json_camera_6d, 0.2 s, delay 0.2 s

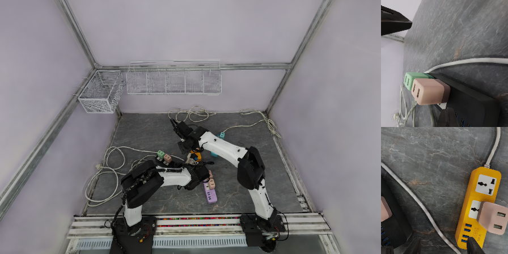R -26 114 884, -19 28 94, 88 -38 29, 47. L -81 211 878, -45 -30 84, 58 62 53, 0. Camera 884, 0 -63 -77
{"right": {"position": [-0.026, 0.114, 0.884], "rotation": [-0.444, -0.879, 0.171, 0.875, -0.385, 0.293], "gripper": 0.047}, "left": {"position": [-0.081, 0.211, 0.878], "rotation": [0.681, -0.725, 0.107, 0.578, 0.621, 0.530], "gripper": 0.000}}

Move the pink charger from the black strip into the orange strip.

{"right": {"position": [-0.087, 0.124, 0.873], "rotation": [-0.550, -0.834, 0.044, 0.771, -0.487, 0.410], "gripper": 0.047}, "left": {"position": [-0.081, 0.210, 0.878], "rotation": [0.679, -0.726, 0.107, 0.580, 0.620, 0.529], "gripper": 0.000}}
